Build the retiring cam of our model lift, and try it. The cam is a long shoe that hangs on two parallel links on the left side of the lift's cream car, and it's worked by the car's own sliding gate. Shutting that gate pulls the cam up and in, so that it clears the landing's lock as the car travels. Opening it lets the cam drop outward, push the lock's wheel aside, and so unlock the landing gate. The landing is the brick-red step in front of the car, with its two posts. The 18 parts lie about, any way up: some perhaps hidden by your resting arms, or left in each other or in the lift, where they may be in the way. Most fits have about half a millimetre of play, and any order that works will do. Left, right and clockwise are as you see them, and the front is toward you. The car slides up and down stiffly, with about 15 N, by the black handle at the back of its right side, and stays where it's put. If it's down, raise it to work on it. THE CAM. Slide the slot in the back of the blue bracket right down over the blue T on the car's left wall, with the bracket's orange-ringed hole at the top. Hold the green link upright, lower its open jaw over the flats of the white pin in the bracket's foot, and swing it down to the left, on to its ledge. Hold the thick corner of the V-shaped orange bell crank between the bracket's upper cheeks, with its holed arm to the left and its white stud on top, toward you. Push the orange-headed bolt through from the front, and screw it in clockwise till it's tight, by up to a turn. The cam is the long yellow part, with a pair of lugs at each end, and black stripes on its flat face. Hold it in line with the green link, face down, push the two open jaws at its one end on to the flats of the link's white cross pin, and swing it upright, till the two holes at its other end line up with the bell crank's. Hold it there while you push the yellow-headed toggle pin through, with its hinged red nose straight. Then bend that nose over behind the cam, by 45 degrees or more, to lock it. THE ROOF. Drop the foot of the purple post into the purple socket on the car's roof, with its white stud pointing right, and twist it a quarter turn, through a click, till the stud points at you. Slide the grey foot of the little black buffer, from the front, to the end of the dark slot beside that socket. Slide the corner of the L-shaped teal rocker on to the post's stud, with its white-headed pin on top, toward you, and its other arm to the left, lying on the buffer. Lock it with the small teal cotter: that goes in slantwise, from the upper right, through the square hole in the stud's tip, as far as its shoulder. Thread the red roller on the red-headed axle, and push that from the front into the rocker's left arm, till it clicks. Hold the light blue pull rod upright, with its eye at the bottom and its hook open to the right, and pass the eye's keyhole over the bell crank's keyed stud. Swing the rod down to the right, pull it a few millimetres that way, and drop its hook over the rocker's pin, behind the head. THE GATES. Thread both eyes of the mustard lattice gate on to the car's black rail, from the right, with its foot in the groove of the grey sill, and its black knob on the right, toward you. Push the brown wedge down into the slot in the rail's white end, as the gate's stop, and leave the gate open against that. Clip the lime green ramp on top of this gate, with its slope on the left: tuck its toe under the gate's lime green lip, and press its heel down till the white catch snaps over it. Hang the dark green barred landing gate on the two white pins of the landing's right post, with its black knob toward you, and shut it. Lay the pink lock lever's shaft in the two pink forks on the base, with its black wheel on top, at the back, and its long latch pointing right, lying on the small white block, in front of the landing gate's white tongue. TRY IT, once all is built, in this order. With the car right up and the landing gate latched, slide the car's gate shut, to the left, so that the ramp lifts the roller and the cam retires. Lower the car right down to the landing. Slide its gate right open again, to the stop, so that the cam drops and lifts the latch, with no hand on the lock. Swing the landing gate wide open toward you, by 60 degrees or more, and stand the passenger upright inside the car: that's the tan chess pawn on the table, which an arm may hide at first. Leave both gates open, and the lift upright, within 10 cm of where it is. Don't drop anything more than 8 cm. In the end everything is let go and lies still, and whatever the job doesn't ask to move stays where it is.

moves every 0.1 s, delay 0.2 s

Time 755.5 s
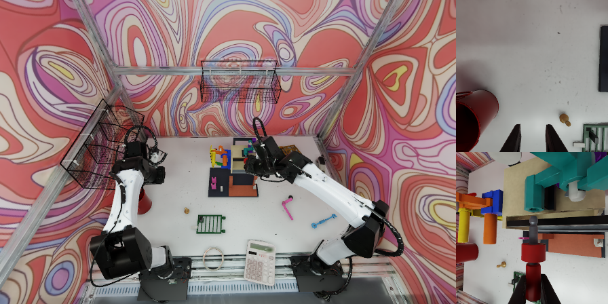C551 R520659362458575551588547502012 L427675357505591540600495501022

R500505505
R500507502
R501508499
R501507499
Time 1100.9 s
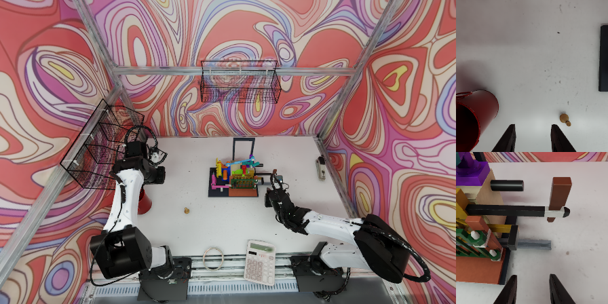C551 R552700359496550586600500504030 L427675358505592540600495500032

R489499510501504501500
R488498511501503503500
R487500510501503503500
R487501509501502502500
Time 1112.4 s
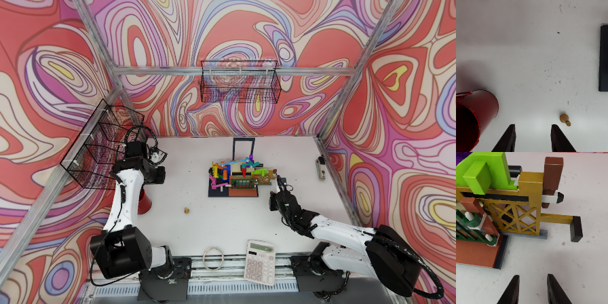C551 R553700353487555582599502514026 L427675358505592540600495500032

R484489493493500497500
R481486496490500495500
R471480496489498494500
R467484498487498493500
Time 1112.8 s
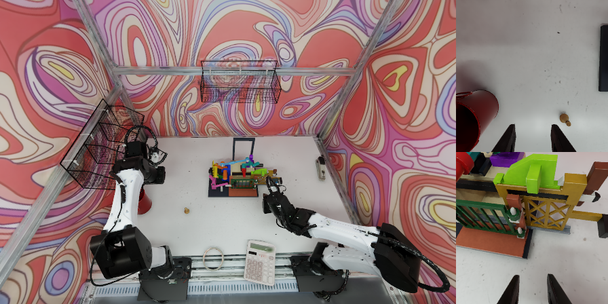C551 R544695350483560578598504518026 L427675358505592540600495500032

R469493498486499492500
R469497500485500491500
R481502498488500493500
R479505499491503494500
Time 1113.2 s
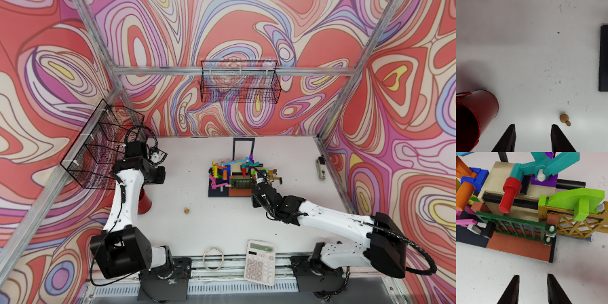C551 R530687351482568571598503522026 L427675358505592540600495500032

R476509500493505495500
R465509504494507495500
R477507505497507496500
R485510510501510496500
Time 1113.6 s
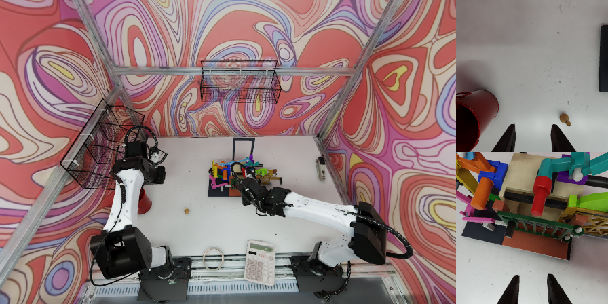C551 R519688350484574565598503521026 L427675358505592540600495500032

R492513513503513496500
R489515516505513496500
R489514515505512497500
R494509513505510497500
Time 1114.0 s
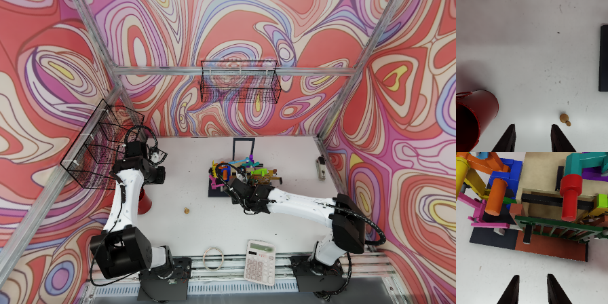C551 R513691352490575566599502513026 L427675358505592540600495500032

R496505514505509498500
R499505513505507498500
R500507512504506497500
R500508512504505497500
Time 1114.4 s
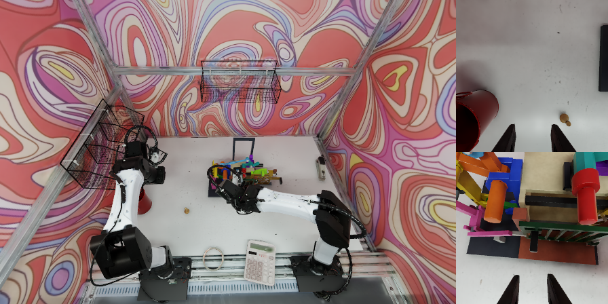C551 R510694355495573568600501506026 L427675358505592540600495500032

R499508513504505497500
R499507514504505498500
R500505513504505498500
R501503512504504498500
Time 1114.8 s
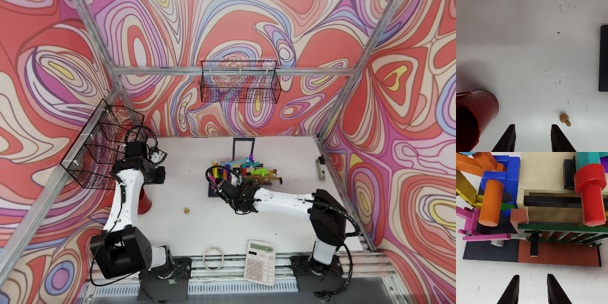C551 R510696356497573569600501504026 L427675358505592540600495500032

R502502511504504498500
R502501510503503498500
R503502509503503497500
R503502509503503497500
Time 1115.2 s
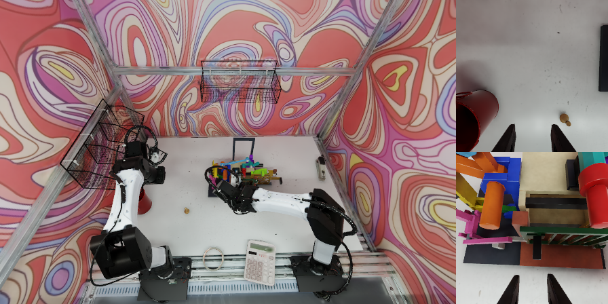C551 R509697356497572569600502503026 L427675358505592540600495500032

R503502507502502497500
R502501505
R502499503
R501499502
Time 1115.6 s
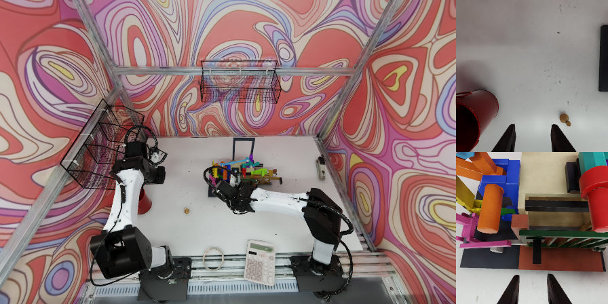C551 R509697358499571571600499501026 L427675358505592540600495500032

hold
hold
hold
hold
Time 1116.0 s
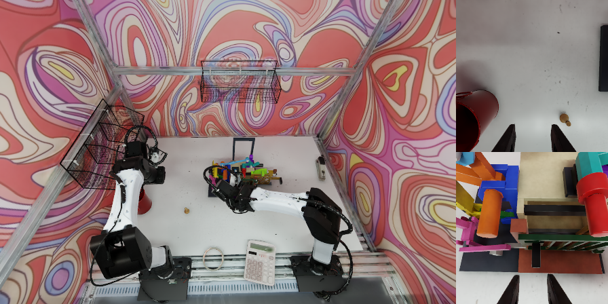C551 R509697359500570571600499501026 L427675358505592540600495500032

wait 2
R501506504
R502509509
R502509509
R500510508
R497509506500499501500
R497511505
R498510503
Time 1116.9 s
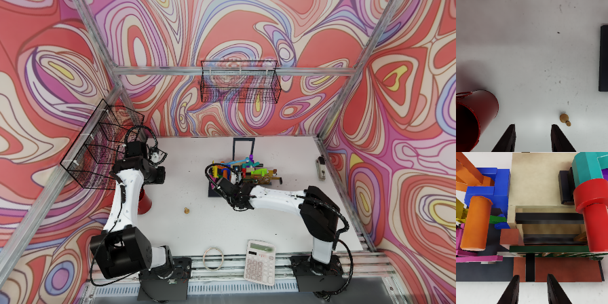C551 R510699362502570572600499499026 L427675358505592540600495500032

R498509503
R498509503
R499511504
R499511503
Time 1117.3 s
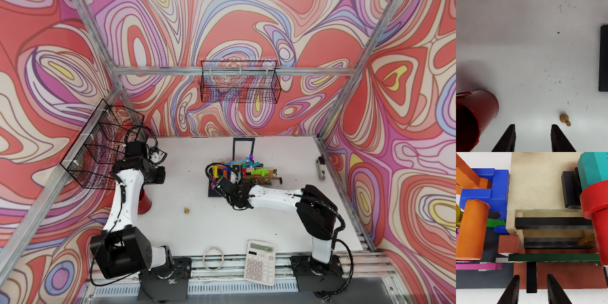C551 R510701364502569572600499498026 L427675358505592540600495500033

R499509501498498500500
R498508498498498500500
R497507497498498500500
R497506497498498501500
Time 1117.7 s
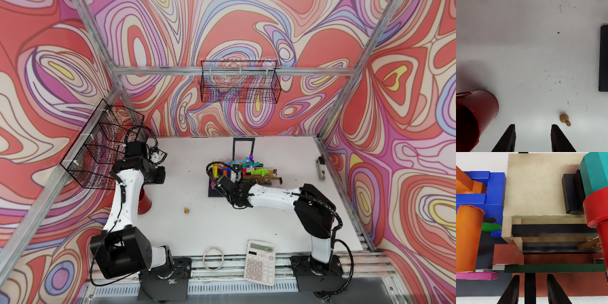C551 R511702366503569572600498498026 L427675358505592540600495500033

R497505497498498501500
R498504497
R499504497
R500504497
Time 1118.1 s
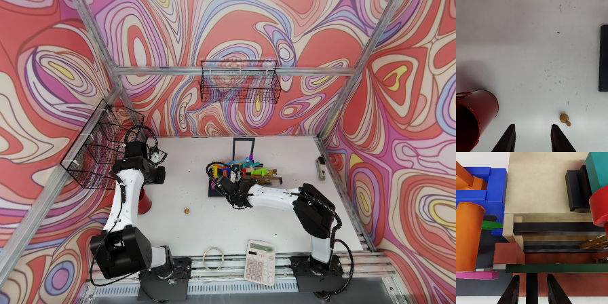C551 R510703366502570572600499499026 L427675358505592540600495500033

R501503498
R501502499
hold
hold
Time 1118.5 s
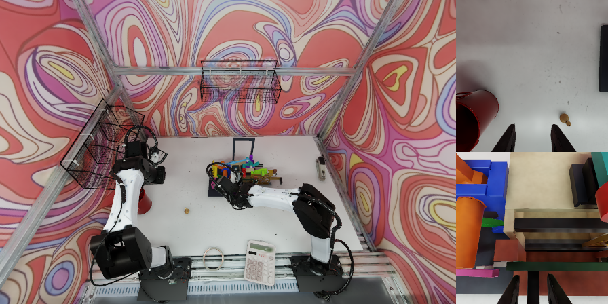C551 R510703365501570571600499500026 L427675358505592540600495500033

hold
R501500500500500500495
R501500500500500500495
R501500500500500500495
R500499500500500500495
R500499500500500500495
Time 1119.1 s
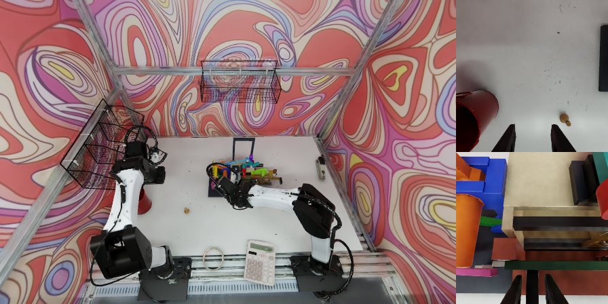C551 R510704365501571571600499500021 L427675358505592540600495500033

R500499500500500500495
R500499500500500500495
R500499500500500500495
R500499500500500500495
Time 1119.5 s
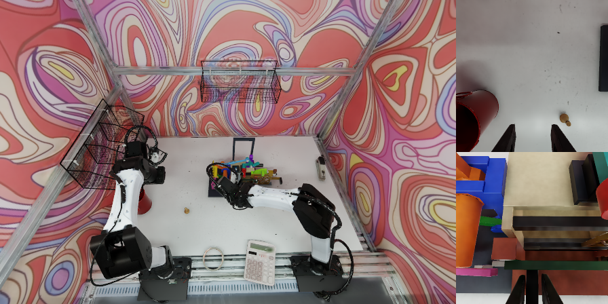C551 R510704365501571571600499500013 L427675358505592540600495500033

R500499500500500500495
R501499500500500500495
R501499500500500500495
R500499500500500500495
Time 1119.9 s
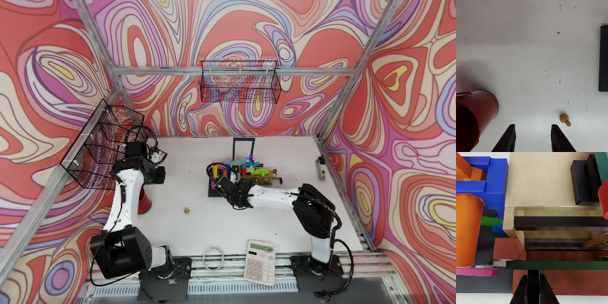C551 R510704365501571571600499500010 L427675358505592540600495500033

R500499500500500500508
hold
hold
hold
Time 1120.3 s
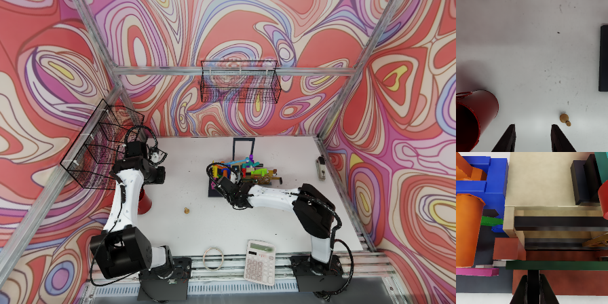C551 R510704365501571571600499500010 L427675358505592540600495500033

R501499497500497500500
R501499494500493500500
R501498493500493500500
R502498492500491500500
R502498491500491500500
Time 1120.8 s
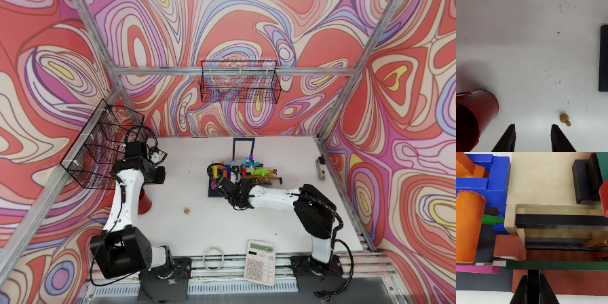C551 R510704364498570571600499504010 L427675358505592540600495500033

R502498491500490500500
R501498494500493500500
R501498496500496500500
R501498498
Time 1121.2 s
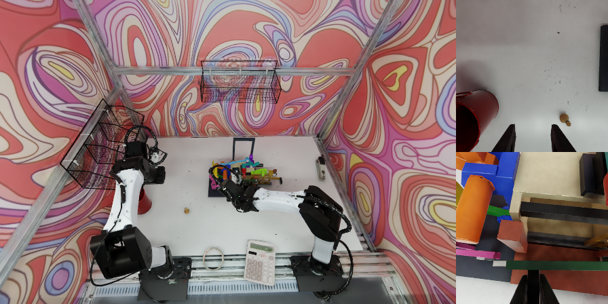C551 R510704362492570571599499512010 L427675358505592540600495500033

R501498498
R500498498
R501498498
R500498499
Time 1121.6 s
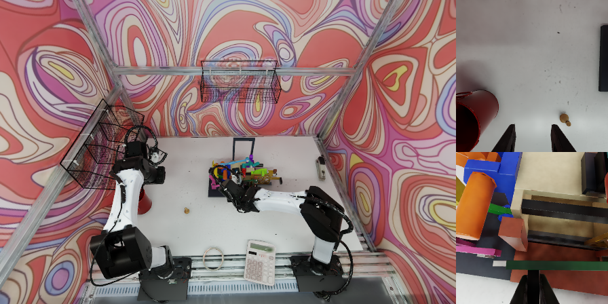C551 R511704362492570570599499513010 L427675358505592540600495500033

R500498499
hold
hold
hold
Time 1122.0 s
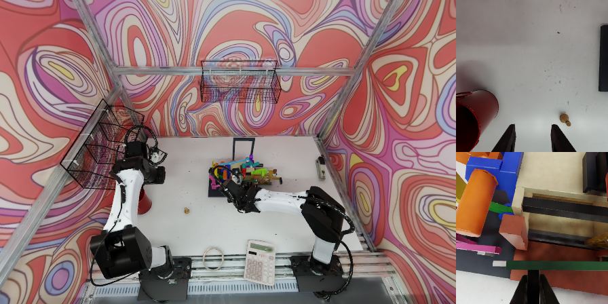C551 R511704361491571570599498514010 L427675358505592540600495500033

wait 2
R502498494501493500500
R504498489501486500500
R506497484501480500500
R507498483501478500500
R508498484501477499500
R508498484502476499500
